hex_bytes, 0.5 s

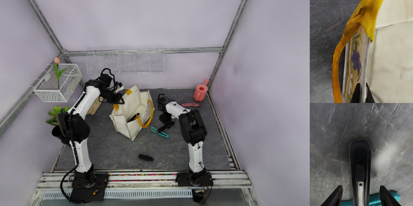R 69 847 472, 0 100 0, 59 0 -80, 57. L -235 687 561, 50 85 18, 84 -41 -36, 5. Camera 878, -1 78 63, 100 2 0

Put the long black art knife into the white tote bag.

80480680B8147FA809D73800800800800800800FFF
